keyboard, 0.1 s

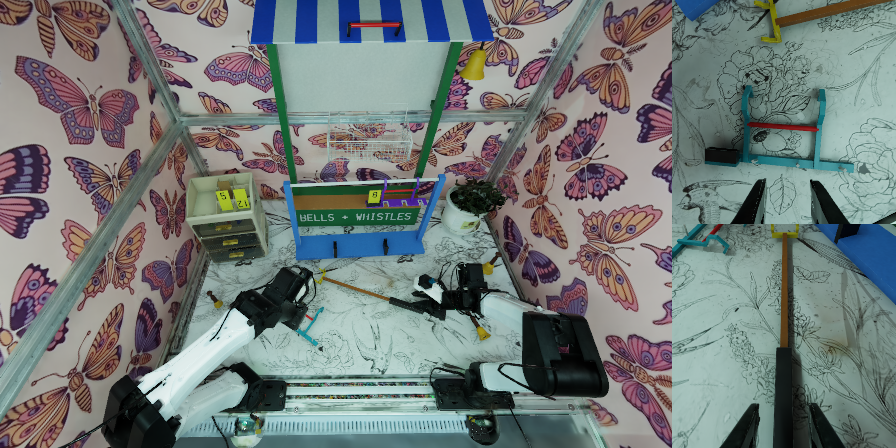R 245 834 367, -76 59 27, 33 -1 94, 30. L -122 773 315, 15 90 40, 86 8 -51, 26. Camera 903, -1 78 63, 100 1 0

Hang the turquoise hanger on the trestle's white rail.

R> a1 s1 L> d8 f13 s2 k4 e1 j2 x1
